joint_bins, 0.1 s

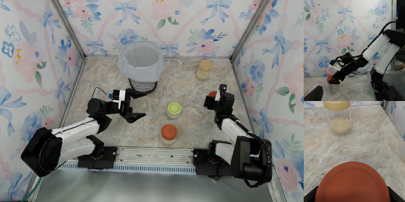R joints -6 60 17 12 2 0, 312 -346 103, 84 -13 -53, -14 -99 2, 86. L joints -32 57 16 68 55 -18, 141 54 310, -1 -96 27, -100 -1 -7, 92. Camera -190 1 884, 52 2 -85, 3 -100 -1

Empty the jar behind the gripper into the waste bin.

128 128 128 128 128 128 124 128 128 128 128 128 128 255
